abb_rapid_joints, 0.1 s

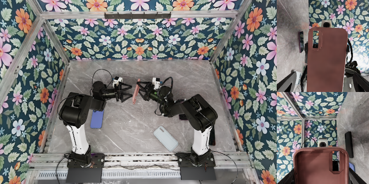R joints 30 112 45 67 -27 90, 392 8 165, 55 84 -2, -2 -1 -100, 75. L joints -12 114 46 68 71 -92, 362 62 163, 12 -99 -1, 3 -1 100, 94. Camera -121 10 970, 51 0 -86, -1 -100 -1
T_ROB_R: MoveAbsJ [30.4,112.1,45.0,66.5,-26.6,89.8], vmax, fine, tool0;
T_ROB_R: g_MoveTo 74.5;
T_ROB_L: MoveAbsJ [-12.2,114.1,46.3,68.3,70.5,-91.5], vmax, fine, tool0;
T_ROB_L: g_MoveTo 94.3;

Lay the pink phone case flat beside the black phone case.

T_ROB_R: MoveAbsJ [30.4,112.1,45.0,66.5,-26.6,89.6], vmax, fine, tool0;
T_ROB_R: g_MoveTo 58.1;
T_ROB_L: MoveAbsJ [-16.3,113.8,46.1,68.6,65.7,-91.6], vmax, fine, tool0;
T_ROB_L: g_MoveTo 95.2;
